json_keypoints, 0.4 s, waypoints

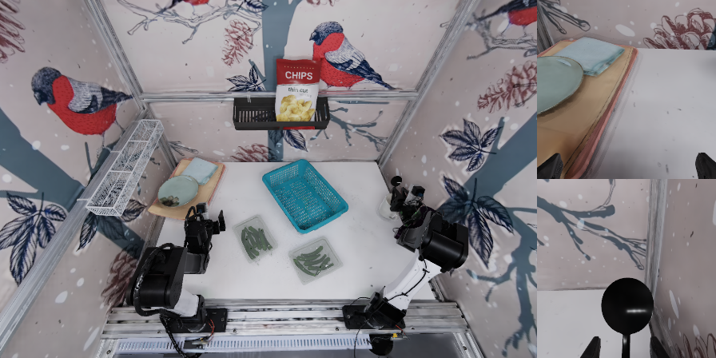R 442 -508 147, 100 -5 1, -5 -100 -2, 32. L 371 302 96, 96 3 -28, 3 -100 0, 97. Camera -107 60 898, 64 -1 -77, -2 -100 0
{"right": {"points": [322.2, -502.4, 145.2, 443.3, -482.4, 147.1, 440.8, -534.1, 146.1]}, "left": {"points": [255.8, 298.9, 130.0, 372.7, 244.1, 96.0, 369.0, 360.8, 95.8]}}

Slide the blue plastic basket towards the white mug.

{"right": {"points": [267.8, -493.7, 172.8, 389.0, -465.7, 175.3, 386.3, -531.5, 174.4]}, "left": {"points": [255.9, 298.9, 130.0, 372.7, 244.1, 96.1, 369.1, 360.8, 95.9]}}
